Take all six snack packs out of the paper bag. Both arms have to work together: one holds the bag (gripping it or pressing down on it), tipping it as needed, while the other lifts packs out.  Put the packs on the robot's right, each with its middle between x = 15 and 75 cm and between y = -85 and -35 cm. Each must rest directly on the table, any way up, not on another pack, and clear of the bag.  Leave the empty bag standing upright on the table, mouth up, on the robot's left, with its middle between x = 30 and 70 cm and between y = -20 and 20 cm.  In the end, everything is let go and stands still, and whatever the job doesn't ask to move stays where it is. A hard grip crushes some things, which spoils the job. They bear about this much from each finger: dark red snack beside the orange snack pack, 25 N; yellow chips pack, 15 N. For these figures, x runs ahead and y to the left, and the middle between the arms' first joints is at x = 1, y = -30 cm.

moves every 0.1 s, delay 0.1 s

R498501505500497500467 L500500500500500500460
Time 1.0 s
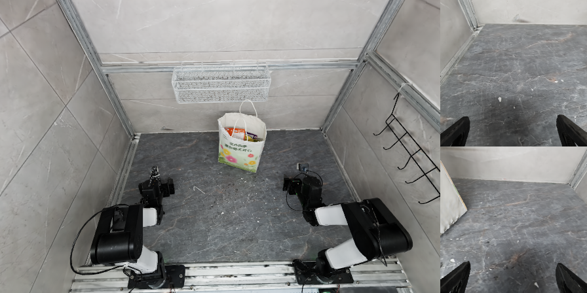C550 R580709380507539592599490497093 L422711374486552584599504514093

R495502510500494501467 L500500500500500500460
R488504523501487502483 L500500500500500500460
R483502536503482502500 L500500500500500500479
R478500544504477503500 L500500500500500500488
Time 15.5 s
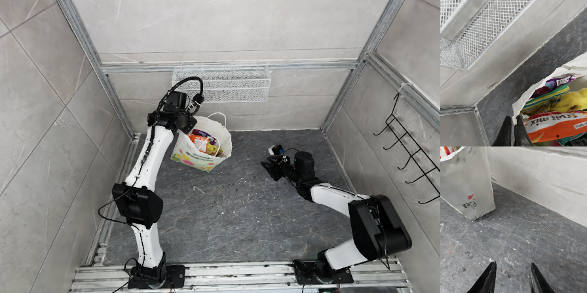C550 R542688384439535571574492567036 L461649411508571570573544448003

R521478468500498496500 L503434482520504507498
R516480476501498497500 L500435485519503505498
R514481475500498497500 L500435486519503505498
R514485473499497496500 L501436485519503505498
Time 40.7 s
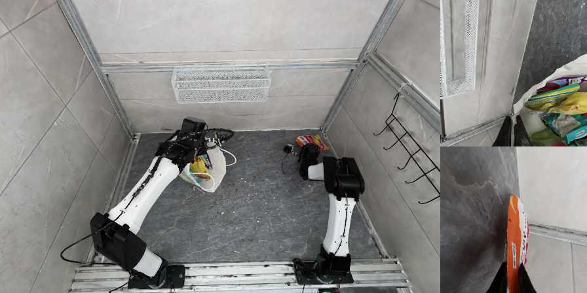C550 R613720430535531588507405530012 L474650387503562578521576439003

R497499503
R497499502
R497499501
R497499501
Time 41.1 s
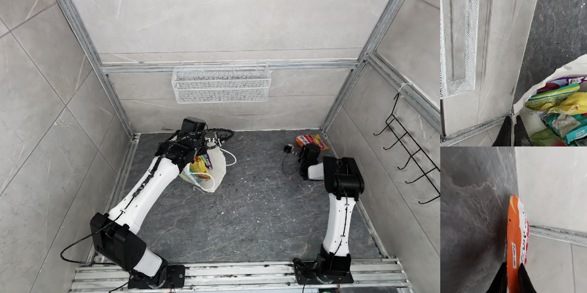C550 R613721431534530589507405529012 L474650387503562578521576439003

R498499501
hold
hold
R500500500500500500538
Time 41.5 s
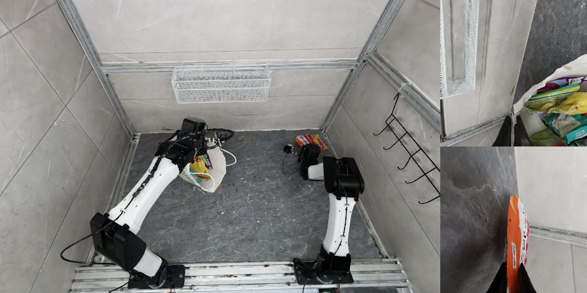C550 R613721431533530589507405529012 L474650387503562578521576439003

R500501500500500500538
R501504500500500500523
R501506500
R500508498499501500500
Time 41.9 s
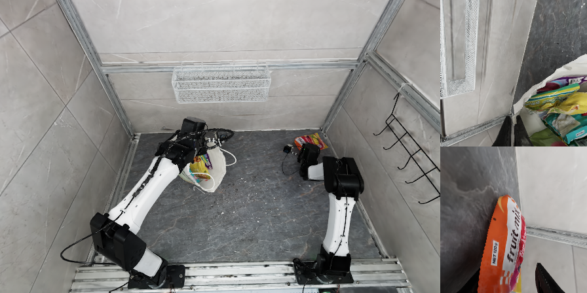C550 R612722431532530590508405530049 L474650387503562578521576439003

R499507496497501501500
R497504487492501503500
R495504479486501505500
R491502469479501507500
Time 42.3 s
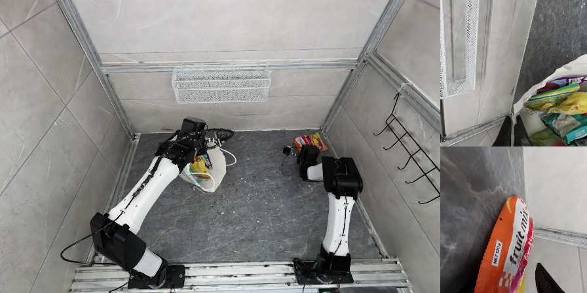C550 R612725430532534588510406533049 L474650387503562578521576439003

R489498462475501509500
R483495457475500510500
R477496453474499512500
R470496451478497513500
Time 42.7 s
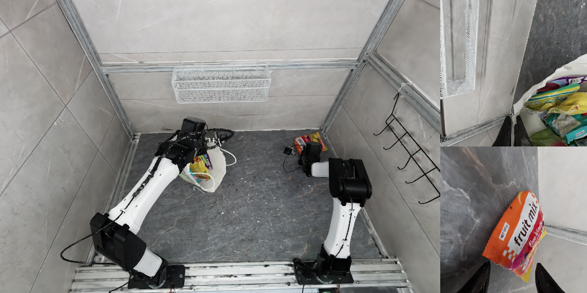C550 R610722422529551581517414548049 L474650387503562578521576439003

R467493451483497513500
R467490453487497513500
R461481451490496515500
R455472448493495518500
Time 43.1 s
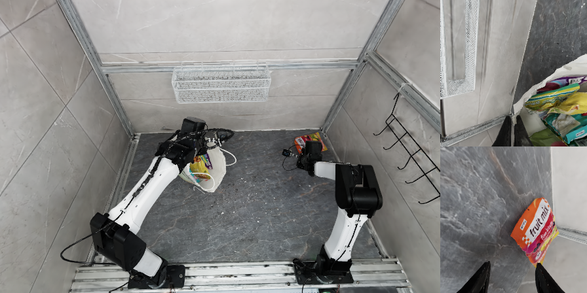C550 R601718411519565574526424560049 L474650387503562578521576439003

R449465444494494520500
R447463443495494521500
R447466443494495522500
R448471441493495522500
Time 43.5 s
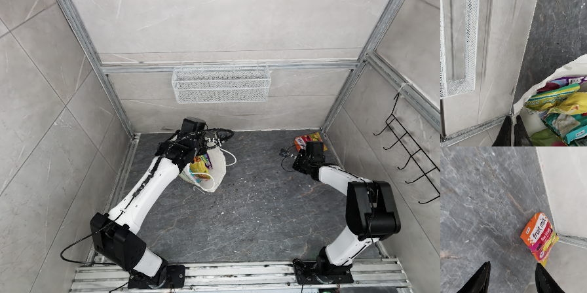C550 R586704398502567575536430562049 L474650387503562578521576439003

R449474440492495522500
R450475439492495521500
R455479445492495519500
R461484451492496517500
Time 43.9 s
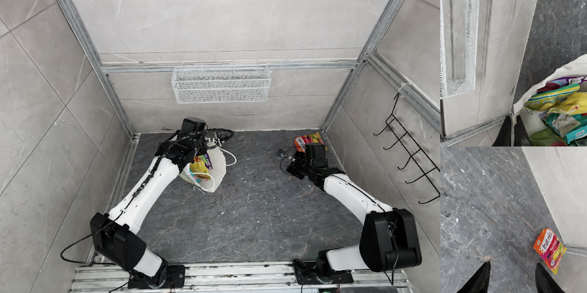C550 R570691384483565574546439564049 L474650387503562578521576439003

R466490456491497516500
R476498464491498511500
R476496465493497511500
R474494465494497512500
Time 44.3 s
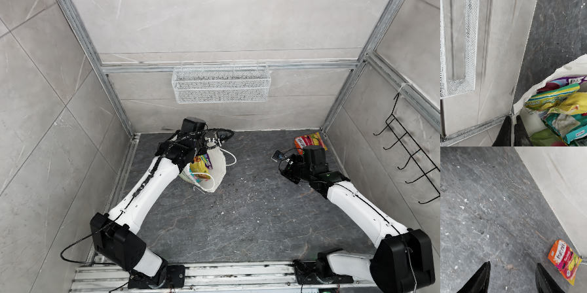C550 R559684375470564571552449568049 L474650387503562578521576439003

R468489463495496514500
R475491469496497511500
R476491470495498511500
R475492469495498511500
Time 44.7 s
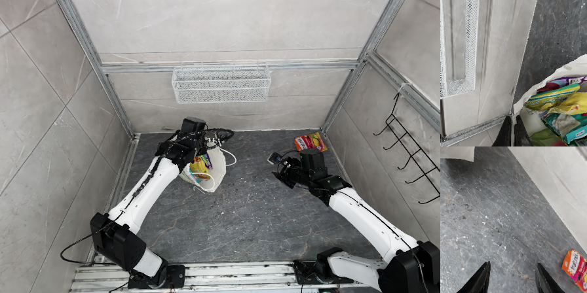C550 R550679368459560569556457571049 L474650387503562578521576439003

R470489465495497513500
R478492470496498511500
R479491472496499511500
R477491472496499511500
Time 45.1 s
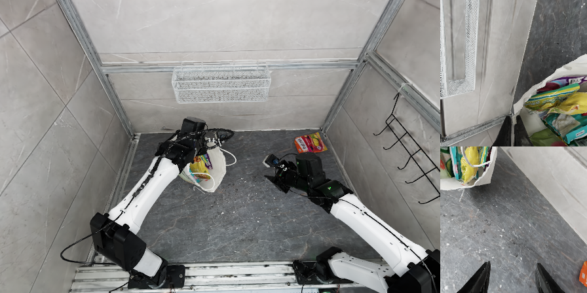C550 R540674360449556566558465574049 L474650387503562578521576439003

R471487469497498513500
R480488476499499511500
R481487480500501511500
R478486482500501511500
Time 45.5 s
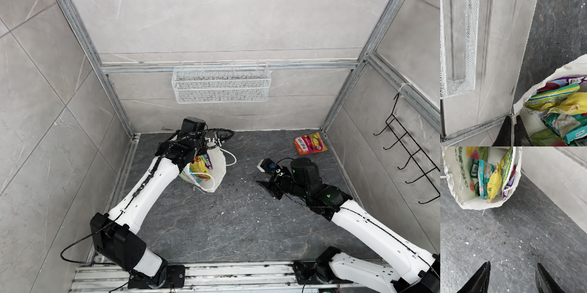C550 R530670352439551561558475578049 L474650387503562578521576439003

R471485478500500513500
R467488487500501511500
R466494498501503510500
R469498506501504507500
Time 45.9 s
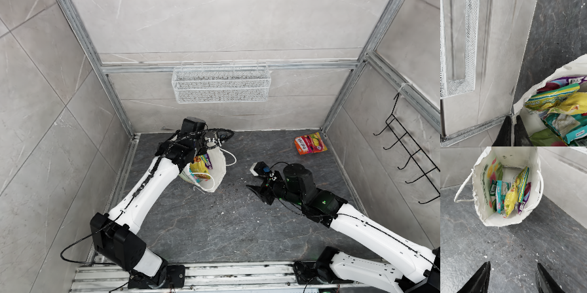C550 R519666345431544557556484581049 L474650387503562578521576439003

R471502513501504504500
R476498515503504503500
R479494516504504503500
R482491514505504503500
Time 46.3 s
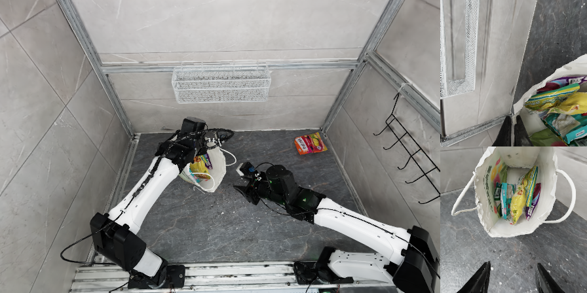C550 R508671348430545556557488581049 L474650387503562578521576439003

R486490511505503503500
R490490509505503502500
R493491507504502502500
R494492506504502501500
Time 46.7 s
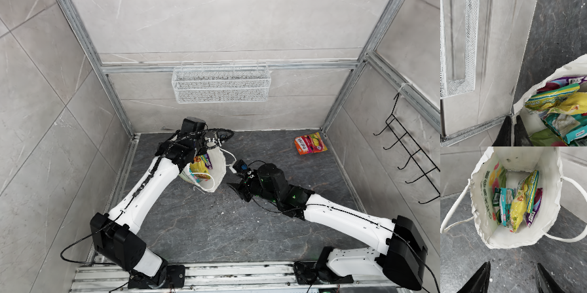C550 R503671351430543557558488580049 L474650387503562578521576439003

R494493505504502501500
R493493505503502501500
R493494505503502501500
R495493505503502500500
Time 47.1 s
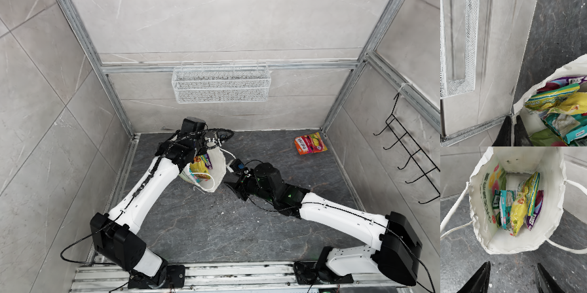C550 R501672352430543557558488580049 L474650387503562578521576439003

R498492503503502500500
R500492501503502500500
R501492500503502500500
R501493500503502500500
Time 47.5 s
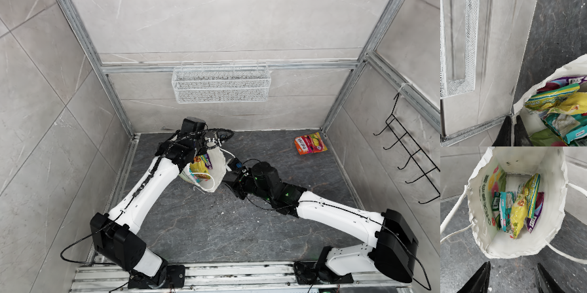C550 R499672353430542558559488580049 L474650387503562578521576439003

R502493501503502500500
R502493501503501500500
R502494501
R501494500
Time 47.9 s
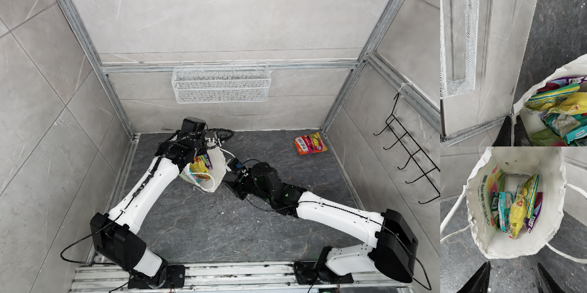C550 R499671353431542559560487579049 L474650387503562578521576439003

R501494499
R501495499
R500495499
R500496499
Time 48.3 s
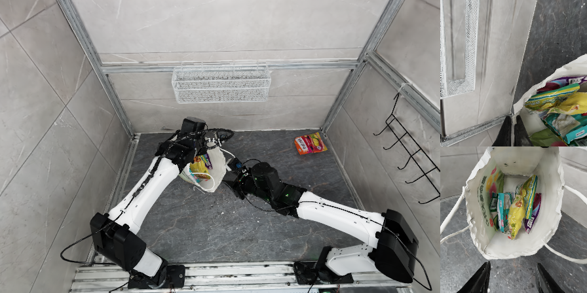C550 R500671353431541560560486579049 L474650387503562578521576439003

R500498499
hold
hold
hold
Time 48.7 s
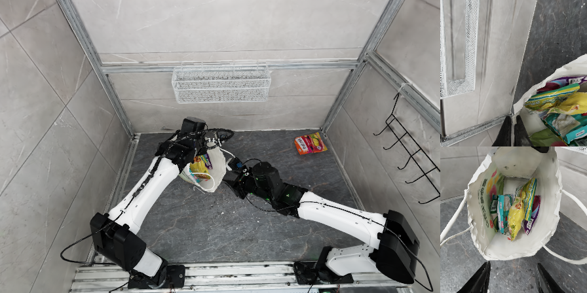C550 R500670353431540560560485579049 L474650387503562578521576439003

hold
R496506502498502500508
R493510505497504500508
R484519513495508500505
R477530521492511500500
R482530519492510500500
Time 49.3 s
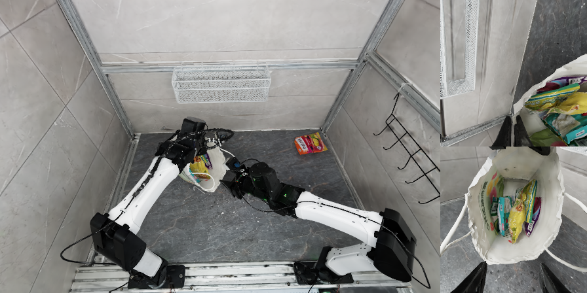C550 R496670354432540561562487577057 L474650387503562578521576439003

R483532521491512500500
R481528523491513500500
R479525523492512501500
R479529525491512499500
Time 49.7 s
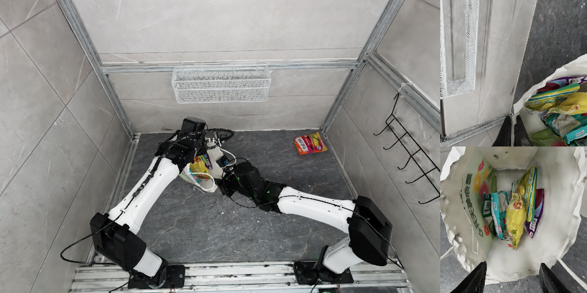C550 R489678360438545564569492572057 L474650387503562578521576439003

R480533526490512497500
R483529524491510497500
R484532524491509496500
R486535524490509494500
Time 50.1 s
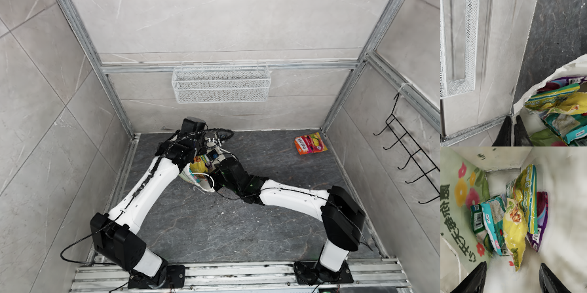C550 R481681368443548567575496567057 L474650387503562578521576439003

R484533528492508495500
R485529530495508496500 L503500499
R489526527496507496500 L504500499
R490526524497506496500 L503500499
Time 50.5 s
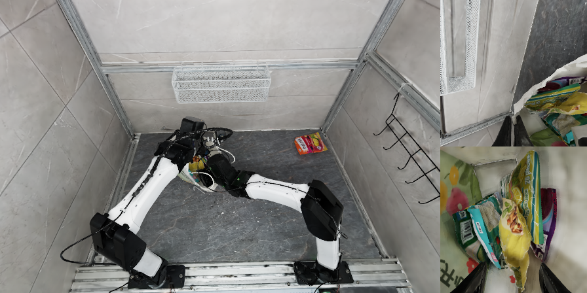C550 R473687375447552567577497563057 L473650387501562578522576439003

R490527520497504497500 L502500500
R493532516496504496500
R498533511496504495500
R499530510496503496500
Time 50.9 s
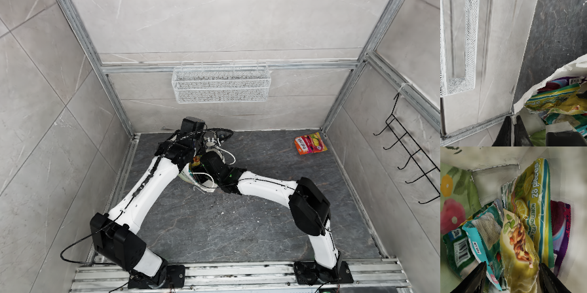C550 R468689379448552568578497562057 L473650387502562578521576439003

R499527510495502497500
R500525509495502498500
R500527507493498499500
R501526506491495501500
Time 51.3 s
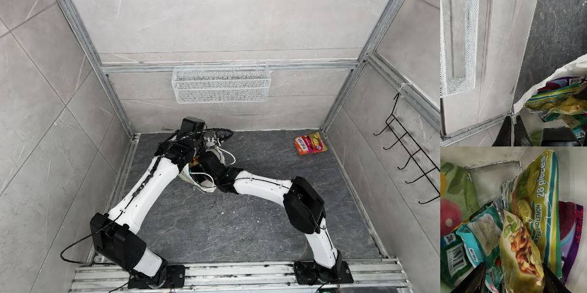C550 R466690381448552568578498562057 L473650387502562578521576439003

R500526508490494502500
R498528509490494502500
R497528507491495501500
R497529506492496500500
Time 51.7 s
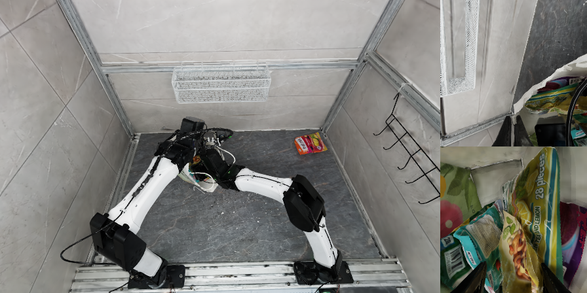C550 R465691382443553563576503565057 L473650387502562578521576439003

R497530506493498499500 L502500499
R498529505494498499500 L503500499
R500529504494499498500 L504500499
R502529504494499498500 L504500499
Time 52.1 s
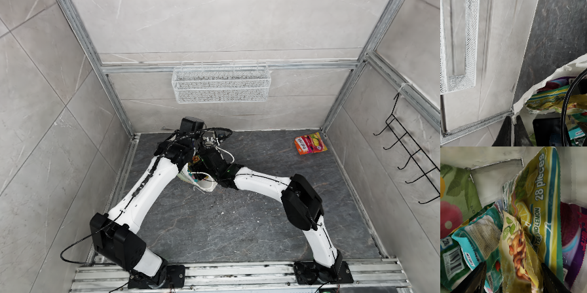C550 R464691383441552562574505567057 L472650387500562578522577439003

R503529504494500498500 L504500499
R503529503494500497500 L504500499
R503529503494500497500 L504499499
R503528503494500497500 L504499500
R504526501494500497500 L504498500
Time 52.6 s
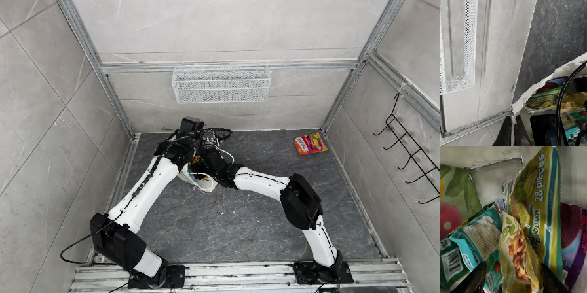C550 R463692384440552561574506567057 L472651387500563578521576439003

R505524498494500496500 L504497500
R506523497494500495500 L504497500
R506522496495500495500 L503497500
R506522496495501495500 L503497500
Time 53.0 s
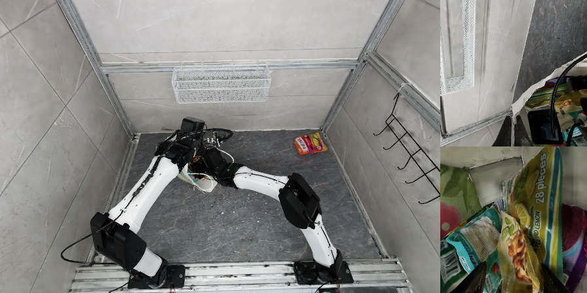C550 R463692385439551560573507568057 L472651387500563578520576438003

R506522496495501495500 L503497500
R506522496495501495500 L502497500
R506522496495501495500 L502497500
R506521496495500494500 L502497501
R506521496495500494500 L502497501
R506521495496500494500 L502497500
R506521495496500494500 L502497500
R506521495496500494500 L502497501
R500500500500500500500 L502497501
L502497500
L502497501
L502497501
L502497501
L501497500
L501497501
L501497500
L502497500
L501497500
R501502499500500500490 L501497501
R501504497500500499490 L501498500
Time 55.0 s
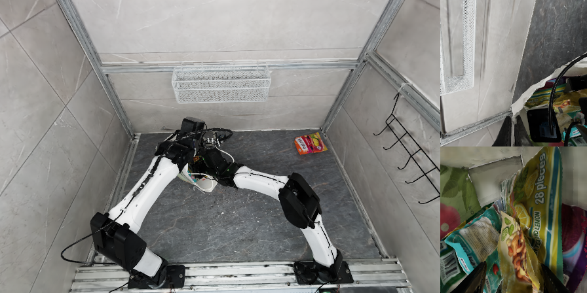C550 R463692385439551560573508567054 L472651387500563578521576438003

R501508494499499499494 L501498500
R500512490 L500498500
R500515490498498498500 L500498500
R499517490498498497500 L499498501
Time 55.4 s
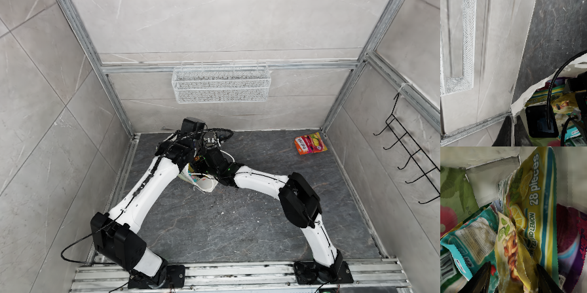C550 R464693386439551561574508567048 L473651387501563578521576438003

R500518490497498497500 L498497501
R498519492497498497500 L499497501
R497521494497499496500 L499497501
R496522494497499496500 L499497501
R496523495497499496500 L499497501
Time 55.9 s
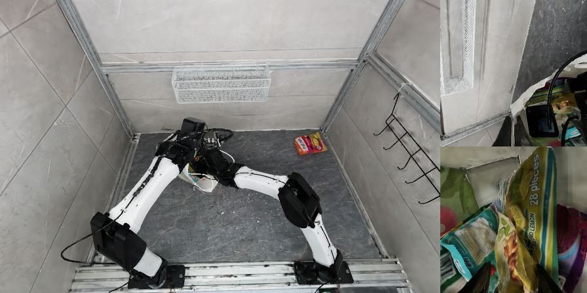C550 R463693386439550561574508567048 L473651387501563578521576438003

R496525494496499496500 L499497501
R497524494496499496500 L499497501
R498524493496499496500 L499497501
R499524492496499495500 L500497500
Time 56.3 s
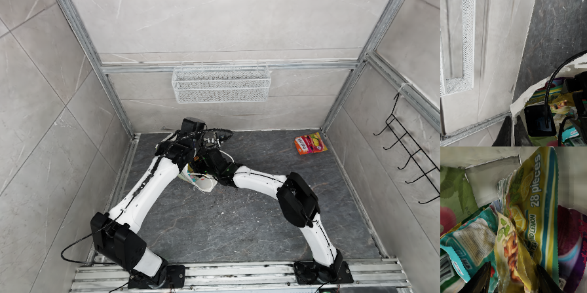C550 R462693387439549562574508567048 L473651387501563578520576438003

R499524492496499495500 L500497500
R499524492496499495500 L500497500
R499524492496499495500 L500497500
R500524492496499495500 L500497500
R500524492496499495500 L500497500
R500524492496499495500 L500497500
R500524492496499495500 L500498500
R500524492496499495500 L500498500
R500524492496499495500 L500498500
R500524492496499495500 L500497500
R500500500500500500500 L500498500
L500498500
L500498500
R497501497 L500498500
R497501497 L500498500
R497501496
R497501496
R497501496
R497501496
R497501496
R498501495500499500510
R499500494500500499510
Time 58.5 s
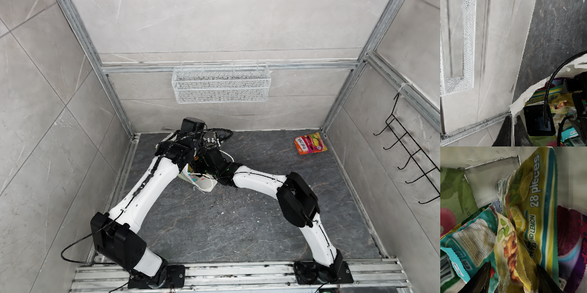C550 R462693387438549562574508567050 L473651387501563578521576439003

R502500491500500498506
R505500488500501497500
R509501486500502496500
R512502485499503494500
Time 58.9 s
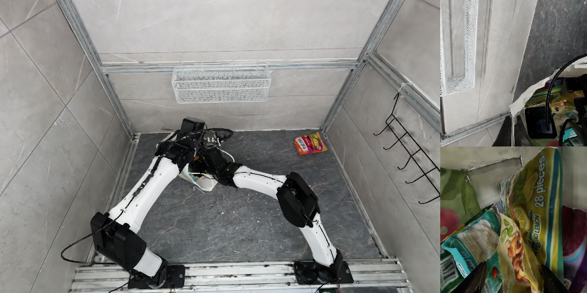C550 R463692387438549562574508567057 L473651387502562578522576439003

R511505484499503493500 L498500499
R509507483498503492500 L495500500501499503498
R508508482498502492500 L494500500501498503498
R509511482497502491500 L493500501501498503498
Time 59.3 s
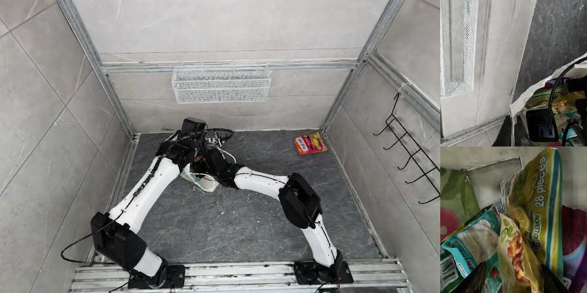C550 R464693387441550564576506565057 L475651387504563578522576438003

R509512481496502491500 L493500501501498503498
R509513481496501490500 L493500501500498502498
R510514480495501490500 L494500501
R510515480495501490500 L494500501500498502498
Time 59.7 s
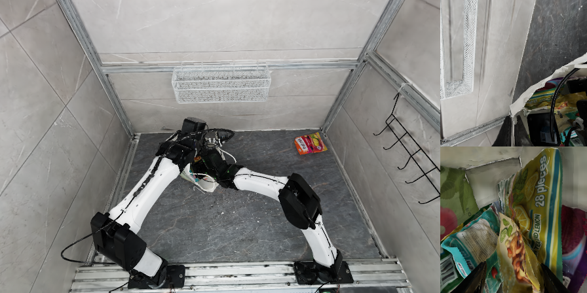C550 R465693386444550566577504563057 L475651387504563578521576438003

R510515480495500491500 L494500501
R510515481495500491500 L494500501
R509515481494500491500 L494500501
R509515481494500491500 L494500501
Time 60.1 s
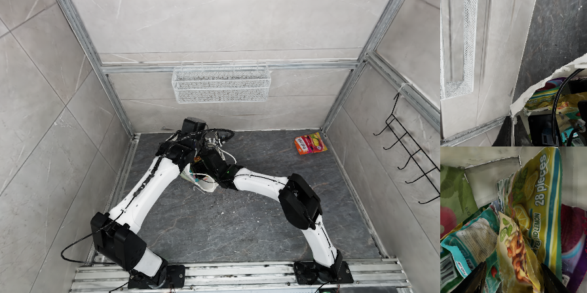C550 R465693386444550566578503563057 L475651387504563578521576438003

R509515481494500491500 L495500501
R509515481494500491500 L496500500
R508514482495499492500 L497500500
R507515486495499493500 L497500501
R506514490495499494500 L496500502
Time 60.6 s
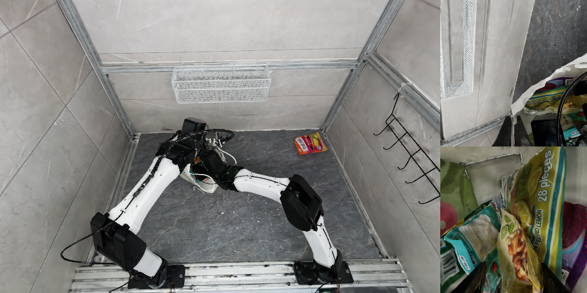C550 R466693383446553566578501563057 L475651386505563578520575437003

R505514494496500495500 L496500502
R504513495496500496500 L496500502
R504512496497500497500 L496500502
R503512496497500497500 L497500502
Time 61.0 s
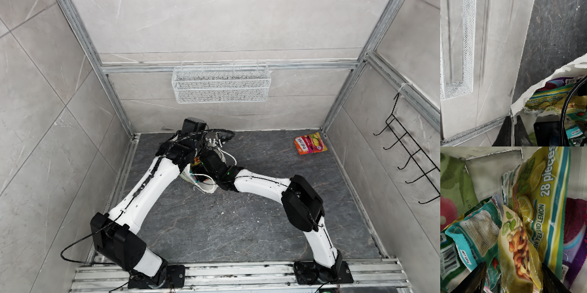C550 R467693382447554565578501562057 L475651386505563577520575437003

R503512496497500497500 L497500502
R503512496497500497500 L497500502
R503512496497499497500 L497500502
R503511496497499497500 L497500502
R503511496497499497500 L497500502
R503511496497499497500 L497500502
R503511496497499497500 L497500502
R503511496497499497500 L498500502
R503511496497499497500 L498500502
R503511496497499497500 L498500501
R503512496497499497500
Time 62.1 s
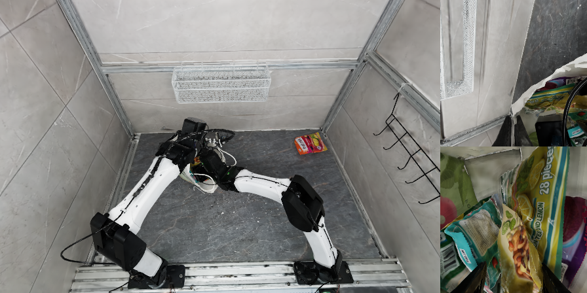C550 R467693382447554565578501562057 L475651386504563578520576438003

R503512496497499497500
R503512497497499497500
R504511495497499497500
R506510495497500496500
R509510493496500495500
R511509491496500493500
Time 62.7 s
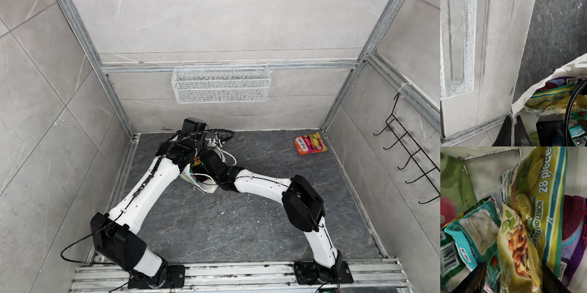C550 R467693382447554565578501562057 L475651386503563578520576438003

R512509492495500492500
R511511493495500492500
R508513495495500492500
R506514497495500493500
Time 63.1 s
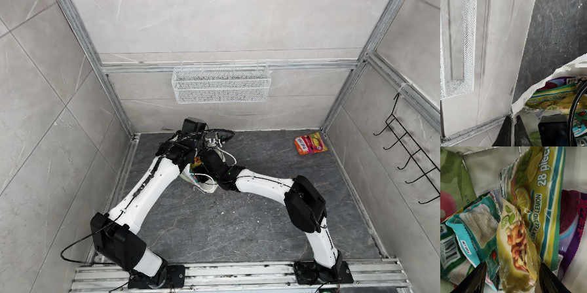C550 R469693381449557564578499562057 L475651386503563578520576438003

R503516499495499493500
R500517501496499494500
R499518502496499495500 L502501500
R498519503496499496500 L503502499
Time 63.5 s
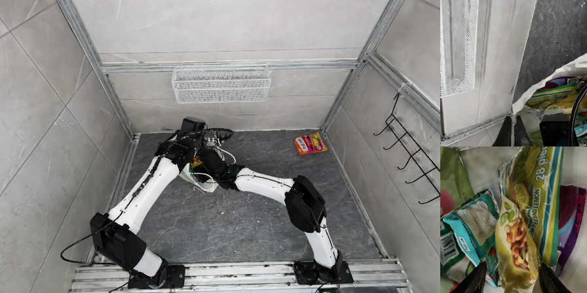C550 R470696379453564561578497562057 L473650387501562579522577440003

R491511509 L507504498499503500498
R491501514501500503500 L508504497499503500498
R491501515502500504500 L507503498499503500498
R491500515502499504500 L507504498499503499498
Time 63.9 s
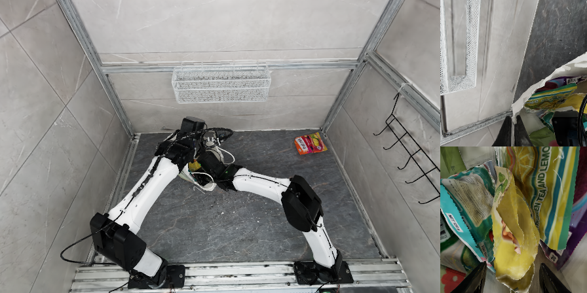C550 R469699378454567559577497564057 L473650387500562579521577440003

R491499515503500505500 L506504498
R492498515503500505500 L505503499
R492497515503500505500 L505503499
R492496515503500505500 L504503499
